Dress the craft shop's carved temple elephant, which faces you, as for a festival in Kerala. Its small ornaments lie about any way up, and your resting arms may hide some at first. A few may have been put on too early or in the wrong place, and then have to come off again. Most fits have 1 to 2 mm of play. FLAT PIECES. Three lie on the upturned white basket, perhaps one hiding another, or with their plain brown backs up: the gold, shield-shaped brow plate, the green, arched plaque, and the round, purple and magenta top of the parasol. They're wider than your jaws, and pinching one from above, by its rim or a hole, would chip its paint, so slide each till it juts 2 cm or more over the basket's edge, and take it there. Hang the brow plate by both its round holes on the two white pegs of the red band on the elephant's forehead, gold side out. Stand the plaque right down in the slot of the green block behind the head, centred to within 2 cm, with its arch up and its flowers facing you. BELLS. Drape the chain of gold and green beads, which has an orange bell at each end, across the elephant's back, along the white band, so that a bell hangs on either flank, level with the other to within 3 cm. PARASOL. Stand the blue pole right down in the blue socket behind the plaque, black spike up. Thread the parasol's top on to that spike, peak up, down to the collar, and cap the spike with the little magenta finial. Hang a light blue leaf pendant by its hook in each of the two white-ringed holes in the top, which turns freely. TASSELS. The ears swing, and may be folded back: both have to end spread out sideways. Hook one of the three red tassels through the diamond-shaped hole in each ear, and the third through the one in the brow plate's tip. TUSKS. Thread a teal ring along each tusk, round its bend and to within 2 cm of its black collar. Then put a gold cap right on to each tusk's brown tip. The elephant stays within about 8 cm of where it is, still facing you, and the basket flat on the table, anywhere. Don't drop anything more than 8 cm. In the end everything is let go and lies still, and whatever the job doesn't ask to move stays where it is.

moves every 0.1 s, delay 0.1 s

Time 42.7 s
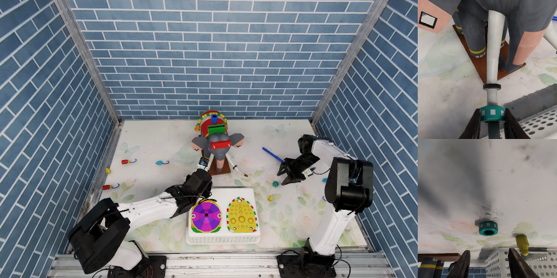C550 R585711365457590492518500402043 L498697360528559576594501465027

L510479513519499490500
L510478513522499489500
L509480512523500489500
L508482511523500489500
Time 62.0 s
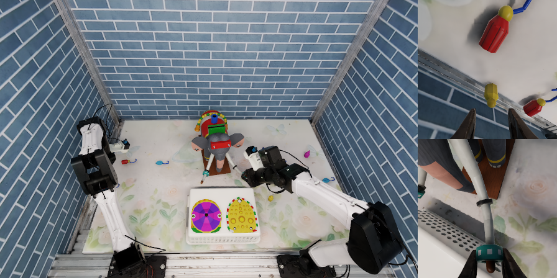C550 R540692362458580542586521546026 L383709382487598488565499424038

R489505509504499506500
R489505509504499506500
R488504510505498507500
R487503511506498507500
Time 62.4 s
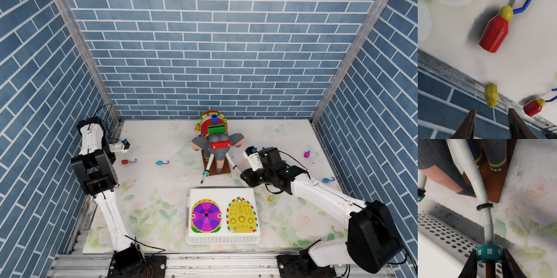C550 R539693363456578545586522547026 L383709382487598488565499424038

R488502510506498507500
R488500511507499508500
R489498513508499509500
R489497514509499510500
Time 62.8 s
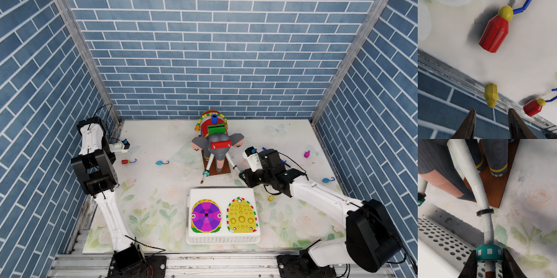C550 R538694365453574549585523548026 L383709382487598488565499424038

R490496513508499509500
R490493514509499510500
R491491515511499511500
R492488516514500512500
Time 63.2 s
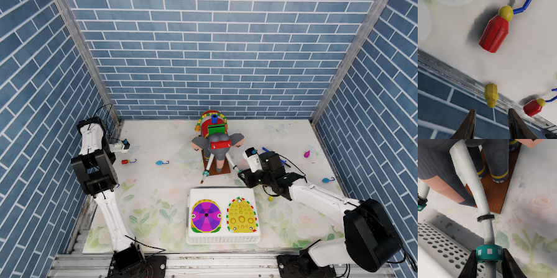C550 R537695366449569552584524549026 L383709382487598488565499424038

R493487516513500511500
R492487517516500513500
R491487518518500514500
R490485519521500516500
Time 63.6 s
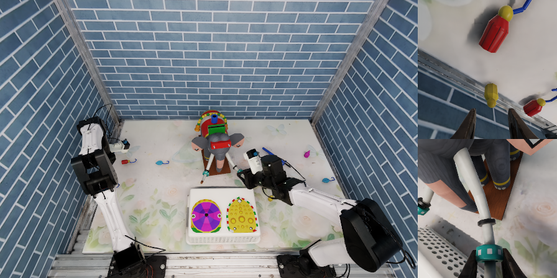C550 R536696367444559558582526552026 L383709382487598488565499424038

R490483519522500517500
R492484517521500516500
R493486515520500516500
R495489511515500512500
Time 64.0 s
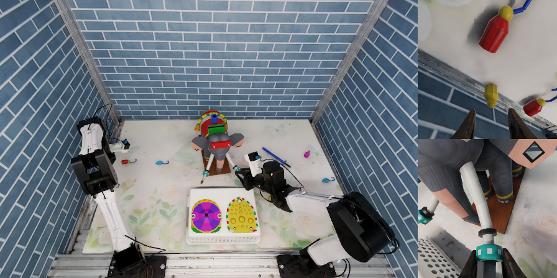C550 R534696370438543566578527556026 L383709382487598488565499424038

R497492508511500508500
R499496505506500505500
R500499504504501504500
R501502503502501503500
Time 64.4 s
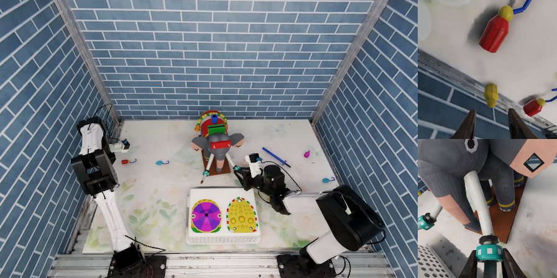C550 R533696371436536568577528558026 L383709382487598488565499424038

R502505502
R500502502502501501500
R499500502503501500500
R499499502
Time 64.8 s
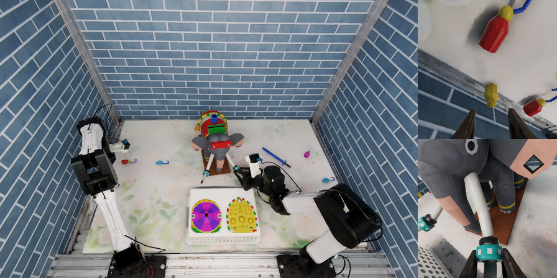C550 R533696371436535569577528558026 L383709382487598488565499424038

R500499503
R500500503
R501500503
R501500503
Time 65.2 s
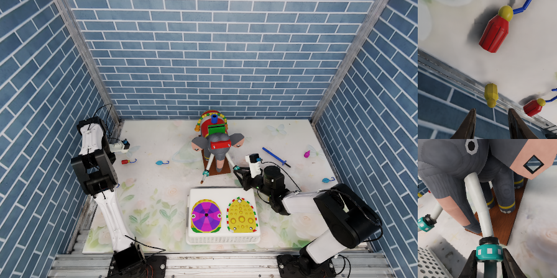C550 R533696371436535569577528558026 L383709382487598488565499424038

R501499503
R500499503
R500499502
R500500502
R501499502
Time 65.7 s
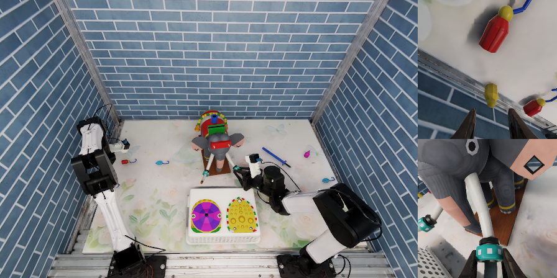C550 R532696371436534569577527558026 L383709382487598488565499424038

R501499502
R501500502
R501500502
R501499502500500500514 L495513499502489499500
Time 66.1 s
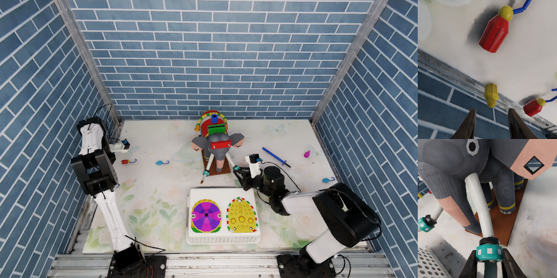C550 R532696371436533569577527558026 L383709382487598488565499424038

R501499502500500500511 L490527497504477498500
R501500501500500500507 L489534495503477498500
R500503499 L491538493501481498500
R507502490498499498500 L497532495500490498500
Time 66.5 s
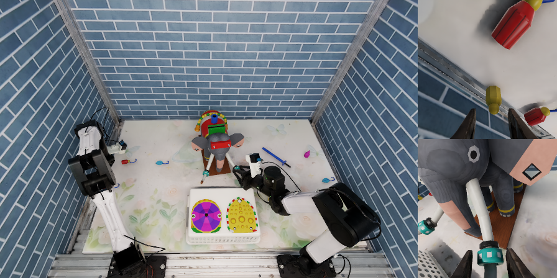C550 R532695372436531570577527558038 L380715380490599488577500436038

R514501481497498497500 L502527496499496498500
R519499476497498497500 L504515500499500499500
R520497475497498498500 L504506504499502501500
R514499479497498499500 L504504504
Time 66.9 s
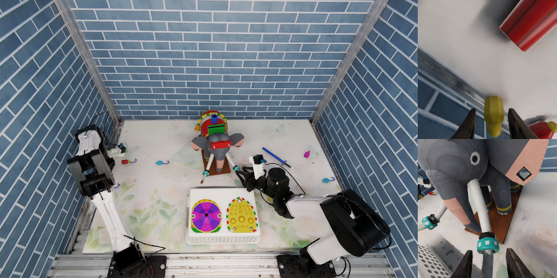C550 R537691368437530571578525558038 L380718379491599487578499437038

R510503482497498499500 L503504504
R505508487495498499500 L502505502
R502510492495499500500 L502505502
R501509493495499500500 L503506501
